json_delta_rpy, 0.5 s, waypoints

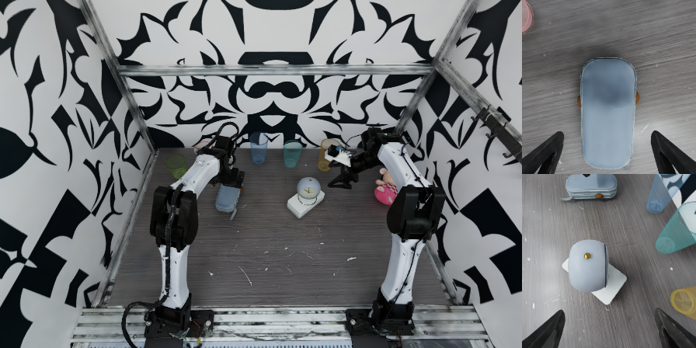R 455 -206 164, 13 67 -73, 98 -19 0, 90. L 474 188 95, 32 -6 -95, -20 -98 0, 90. Camera -121 69 890, 62 -1 -78, -1 -100 1

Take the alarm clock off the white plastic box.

{"right": {"position": {"x": -16.7, "y": 13.4, "z": -1.0}, "rotation": {"roll": 2.6, "pitch": 4.6, "yaw": 5.8}}, "left": {"position": {"x": 0.4, "y": -0.1, "z": 0.6}, "rotation": {"roll": 0.0, "pitch": -0.1, "yaw": 0.0}}}
